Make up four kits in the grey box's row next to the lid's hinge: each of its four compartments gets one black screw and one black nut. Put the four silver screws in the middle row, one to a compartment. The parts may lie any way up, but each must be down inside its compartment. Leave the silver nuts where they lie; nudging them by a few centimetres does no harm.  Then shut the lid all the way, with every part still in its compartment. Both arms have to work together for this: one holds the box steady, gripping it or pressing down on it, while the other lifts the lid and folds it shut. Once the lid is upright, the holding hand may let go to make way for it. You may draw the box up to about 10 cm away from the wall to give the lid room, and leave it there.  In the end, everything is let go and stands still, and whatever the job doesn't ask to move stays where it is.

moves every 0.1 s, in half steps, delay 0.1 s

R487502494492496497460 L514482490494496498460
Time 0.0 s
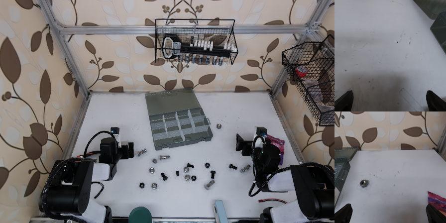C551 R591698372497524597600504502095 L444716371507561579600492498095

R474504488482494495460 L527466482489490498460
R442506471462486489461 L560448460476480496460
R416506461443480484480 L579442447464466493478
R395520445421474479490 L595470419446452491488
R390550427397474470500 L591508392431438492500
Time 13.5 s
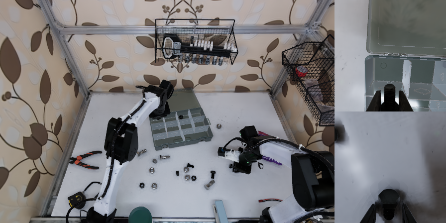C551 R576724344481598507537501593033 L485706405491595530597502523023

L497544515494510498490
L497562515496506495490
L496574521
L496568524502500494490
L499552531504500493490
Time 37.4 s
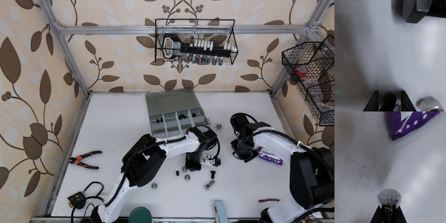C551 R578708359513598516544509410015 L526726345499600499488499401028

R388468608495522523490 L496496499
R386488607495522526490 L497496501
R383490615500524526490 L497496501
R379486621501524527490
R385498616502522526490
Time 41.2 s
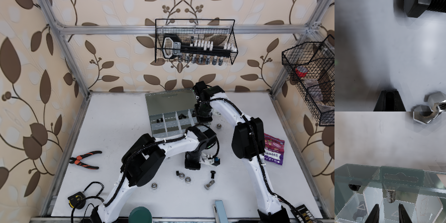C551 R540713404492598517519518404024 L526725345499600499488499401011

R546392456505466489500 L496480509501490498490
R568376437511448483500 L493458522502482497490
R592390415515426477500 L483420551507458490490
R607412415524412475500 L471388577507436486490
R617450422526402472500 L460388600510414481490
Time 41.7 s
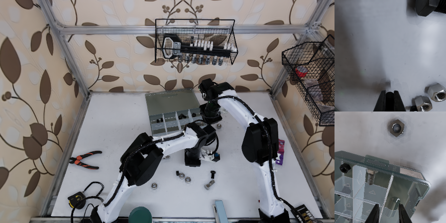C551 R551700387497599513550513414024 L524717351501600501501501400011

R615474432529396471500 L454404609510402478490
R607482439532392471500 L451450607507394478490
R605480440533388472500 L454486606505392477490
R596476449534394474500 L458502611507390476490
R589474456534398474500 L463506624512388474490
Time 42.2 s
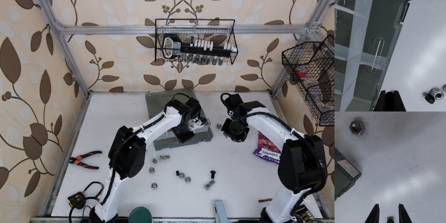C551 R574701366501598519591507460024 L514703372510599513560504420011

R567478475529418478500 L468508635516386472490
R545480487524434482500 L468520639516386472490
R521482504519456489500 L464528637514386476490
R508484510515472496500 L463530636514386476490
R501482513514484500500 L464526623512398479490
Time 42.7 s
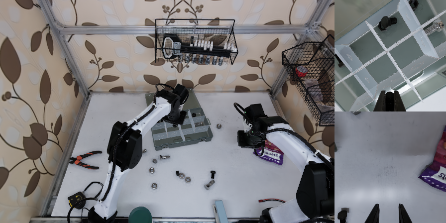C551 R584700360502596527600499496024 L508701396512595530597496475011

R499482512513492502500 L465526604510410481490
R501482510512496503500 L472532568505436489490
R502484508512498503500 L476540539501456496490
R502484508511500502500 L483566522497474501490
R498490506508500503500 L489584524498484503490
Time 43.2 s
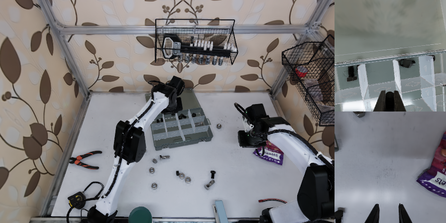C551 R584698361501595531600499500024 L505701409509592538598486511011

R497496505 L491600528498488503490
L491610532499490504490
L489600531499492504490
L490582529502492504490
L491558528503494502490
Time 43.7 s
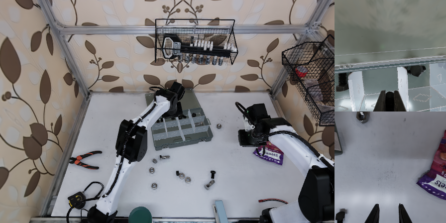C551 R584698362500594533600500500024 L505712411507593536598488513011

L490546522503494502490
L490542519502494504490
L489544517502494504490
L488544514502494504490
L488544514502494504490
